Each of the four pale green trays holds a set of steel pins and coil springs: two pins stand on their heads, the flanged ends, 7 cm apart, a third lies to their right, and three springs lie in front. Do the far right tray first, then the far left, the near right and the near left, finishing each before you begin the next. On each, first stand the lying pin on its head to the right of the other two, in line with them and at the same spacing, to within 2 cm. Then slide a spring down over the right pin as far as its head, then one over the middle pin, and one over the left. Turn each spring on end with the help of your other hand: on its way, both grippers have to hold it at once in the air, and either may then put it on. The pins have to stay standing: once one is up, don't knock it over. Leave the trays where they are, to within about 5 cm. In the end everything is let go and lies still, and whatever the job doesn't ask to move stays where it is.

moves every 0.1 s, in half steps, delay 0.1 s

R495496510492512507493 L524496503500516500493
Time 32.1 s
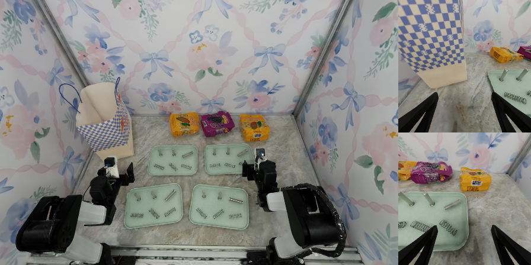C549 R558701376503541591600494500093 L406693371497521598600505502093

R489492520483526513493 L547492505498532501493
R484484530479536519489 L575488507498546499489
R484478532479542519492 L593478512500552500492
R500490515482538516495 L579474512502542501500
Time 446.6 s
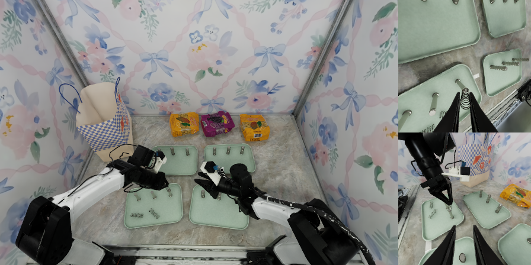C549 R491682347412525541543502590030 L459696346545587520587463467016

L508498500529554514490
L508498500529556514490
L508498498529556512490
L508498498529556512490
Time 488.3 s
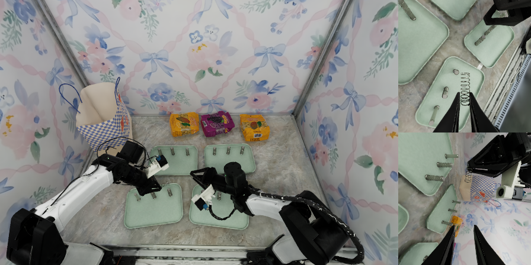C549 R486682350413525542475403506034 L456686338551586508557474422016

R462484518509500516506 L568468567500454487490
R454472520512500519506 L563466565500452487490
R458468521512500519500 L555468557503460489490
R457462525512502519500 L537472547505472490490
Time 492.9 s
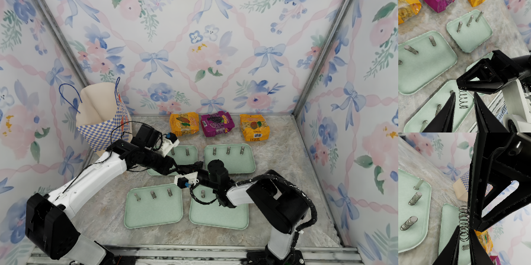C549 R470681357410512542521427565016 L470674354552582523575469441032

R500498500422508538490 L499504511
R500498500422508538490 L500504515
R500498500440506530490 L499506511
R500498500431508533490 L499506511
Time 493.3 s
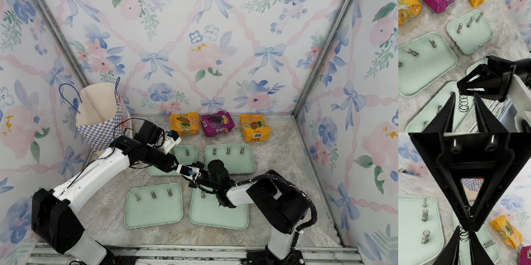C549 R470681357410512542535461585016 L471674356552583521575469441032

R500498500418510539490 L500506513
R500498500427508536490 L500506513
R500498500449506526490 L497506509
R500498500473504514490 L496506507
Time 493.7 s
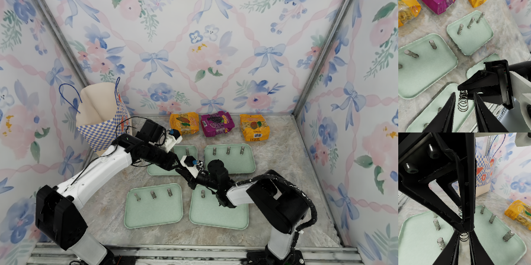C549 R470681357410513542543498590016 L472674357552583521575469441032

R500498500488502508490 L495506506
R500498500495500504490 L495504504
L495504504
L495504504
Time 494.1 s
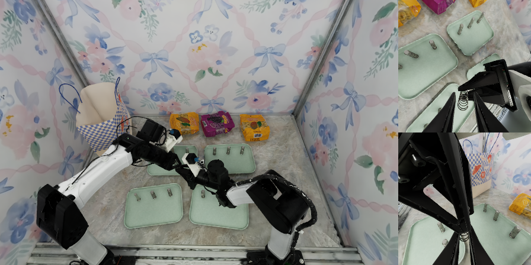C549 R470681357410513542544508590016 L472674358551583521575469441032

L495504504
L494504502
hold
hold
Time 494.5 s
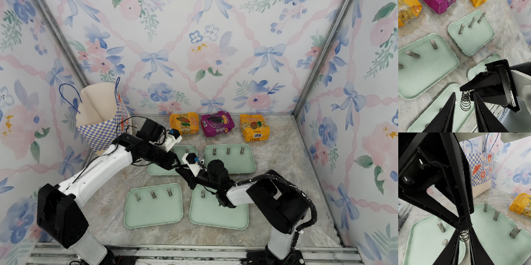C549 R470681357410513542544509590016 L472675358551583521575469441032

hold
hold
hold
hold
L500500500500500500468
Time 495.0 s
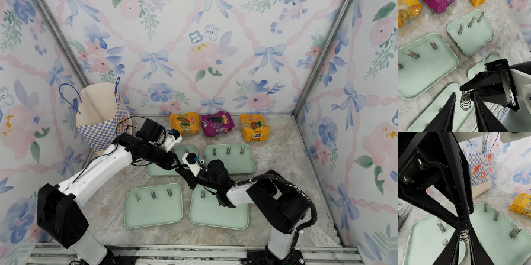C549 R470681357410513542544509590016 L472675358551583520574468441032

L500500500500500500468
L500500500500500500484
L500500500500500500484
L500500500500500500484
R504498499500500500515
R506498498500500500515
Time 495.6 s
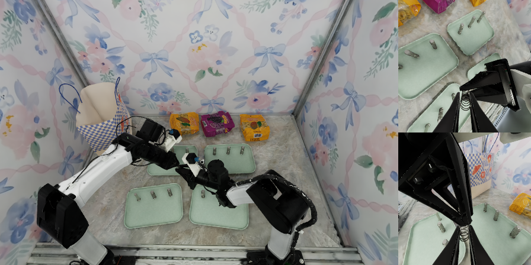C549 R470681357410512543544509590016 L472675358552583520574468441017

R526500488500502500513
R544502479
R566502463500500492500 L477506494498486499490
R578492462504498484500 L455510489493472496490
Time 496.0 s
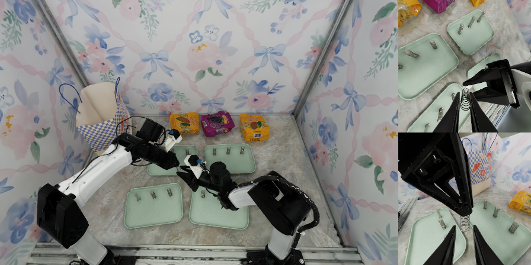C549 R474683355411514543545509589030 L472675358552583520574468441017

R555490469504496486500 L457510488493474496490
R539504471501494481500 L445500485496472495490
R529530472493492475500 L437496485498472494490
R534540469489494472500 L420504478496468495490
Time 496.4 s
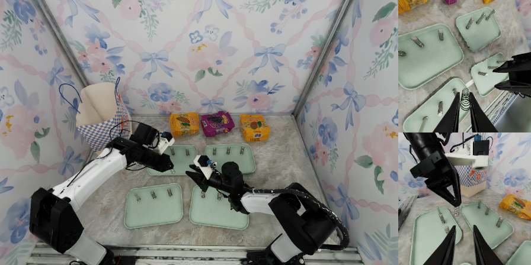C549 R483677353412514545546502589030 L464678356549584521580465452017

R528532475492494480500 L416504477496468495490
R519532480491496484500 L419506474496468495490
R509534483490496488500 L419510474496470495490
R508528485491496490500 L446506481496478495490
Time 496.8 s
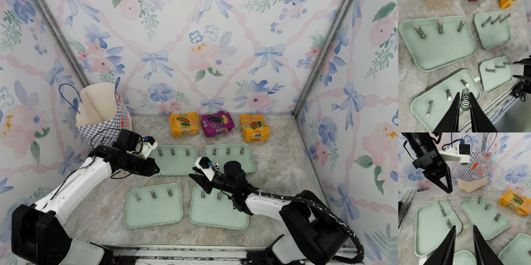C549 R486679351413521544545500589030 L450680353546585527587463468017

R506522486494496493500 L448506480496480495490
R506518486494496495500 L441510476494478495490
R505512490 L425516466492474494490
R503504495 L444510473494480495490
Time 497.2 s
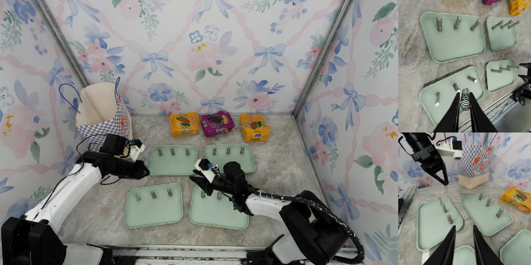C549 R486682349413525542544501590030 L439681351544585531590461480017

R501500498 L447512470494482495490
L444516467493482496490
L426520462491476497490
L447514468493484498490
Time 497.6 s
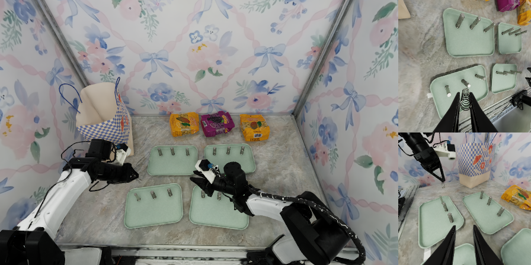C549 R487682349413526541543502590030 L428683349541585534591459493017

L459524468493486498490
L466532469493486496490
L465538467493484496490
L463532475497484497490
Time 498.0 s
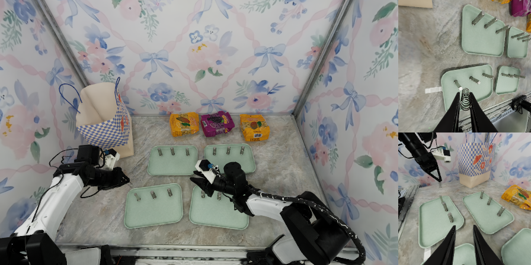C549 R487682349413526541543502590030 L419687345538586534591458506017

L478520484499490498490
L491520490501490498490
L501520496501490498490
L505522494499488498490
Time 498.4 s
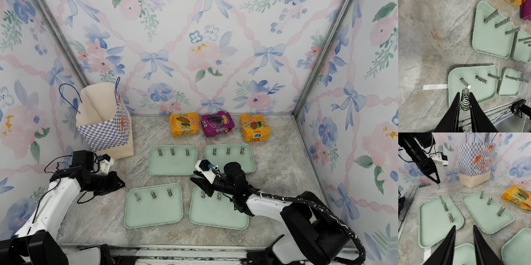C549 R487682349413526541543502590030 L415691343536587534590458513017

L503520497499486498490
L501518498500486500490
L501520498500486500490
L503520497501486502490
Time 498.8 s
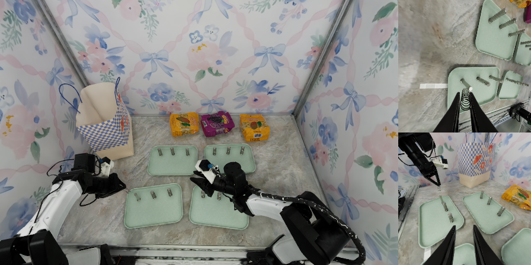C549 R487682349413526541543502590030 L415694343536587534588456519017

L501514498501488502490
L501508498501492502490
L499504498503494503490
L499504496
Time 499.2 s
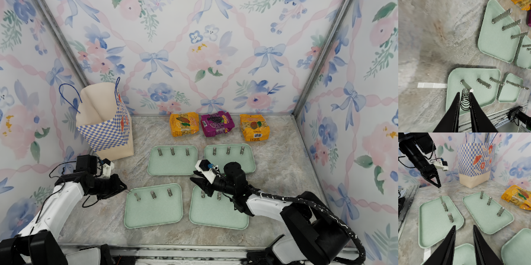C549 R487682349413526541543501590030 L416695343535587535587456523017

L501504496
L500504494
L501504496
hold
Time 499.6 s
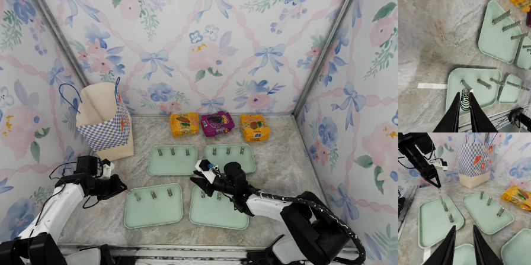C549 R487682349413525541543501590030 L416696342534587536587457523017

hold
hold
hold
hold
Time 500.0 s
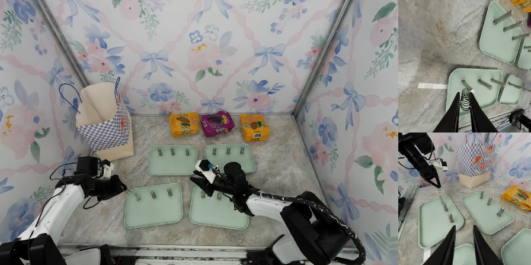C549 R487682349413525541543501590030 L416696342533587537587457524017

L506500498
L512502498
L516502497
L515502500
L513502500
L513502500
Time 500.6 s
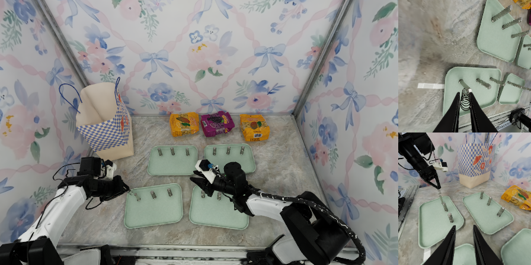C549 R487682349413525541543501590030 L418696342533587536587457523016

L509500502
L504500501
hold
hold
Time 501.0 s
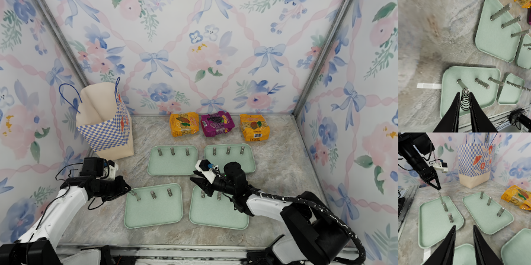C549 R487682349413525541543501590030 L420697342533587537587457523016

hold
hold
L502500501
L506500500500502500490
L508500500
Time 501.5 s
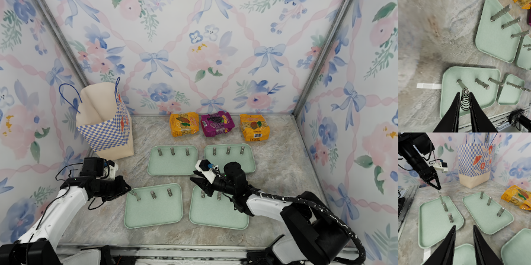C549 R487682349413525541543501590030 L420696342533587537587457523016

L508500498500504500490
L508500498
L510500497500504500490
L508500498
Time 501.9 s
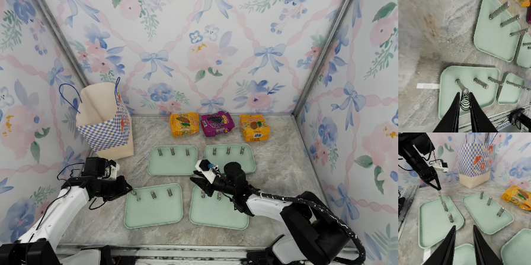C549 R487682349413525541543501590030 L421696341534587536588457522016

hold
hold
hold
L502500501504516505490
L505502503510530512490
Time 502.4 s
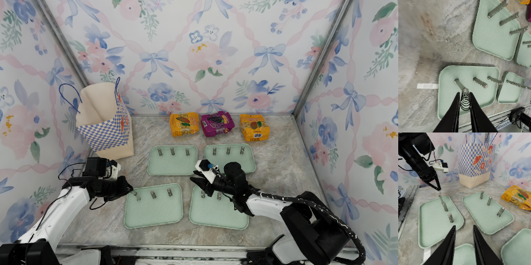C549 R487682349413525541543501590030 L422696341534587536588457520016

L507500502515542516490
L509500502518550520490
L509500502519554521490
L509500502521554523490
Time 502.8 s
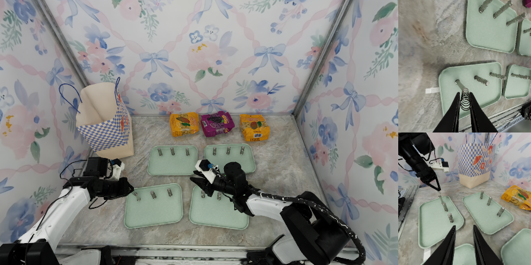C549 R487682349413525541543501590030 L423696341534587535593462502016

L509500502521556523490
L507500502522556525490
L506500500522556525490
L508500500522556525490
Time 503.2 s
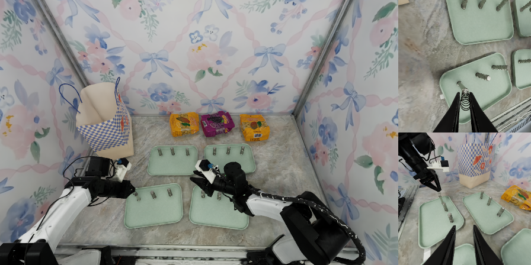C549 R487682349413525541543501590030 L424697341534587535593473475016

L508500498521556523490
L507500496521556523490
L505500496523554522490
L507500496523556522490
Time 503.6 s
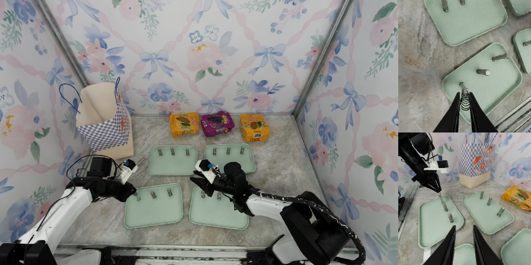C549 R487682349413525541543501590030 L426697340534587535586486450016

L505502496518540518490
L502504499512526511490
L501510502506514507490
L501512502503510503490
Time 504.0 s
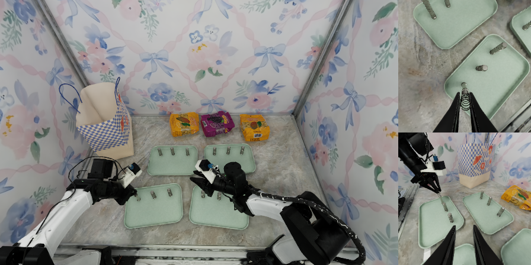C549 R487682349413525541543501590030 L426697340534587535576497435016

L501518502502506501490
L501524502
L501530504
L502530506
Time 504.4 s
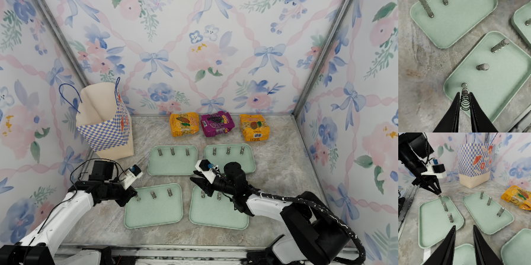C549 R487682349413525541543501590030 L426700339534587535575498433017

L500522508
L502520506
L502520506
L501524504
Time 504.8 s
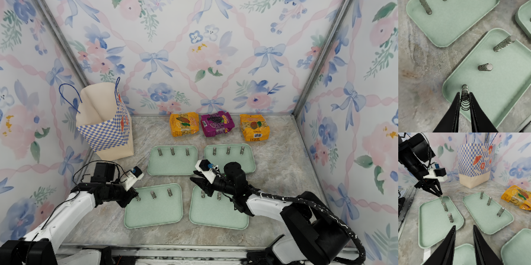C549 R487682349413525541543501590030 L426703340534587536575499433017

L501518504
L501516504
L501518504
L501522502
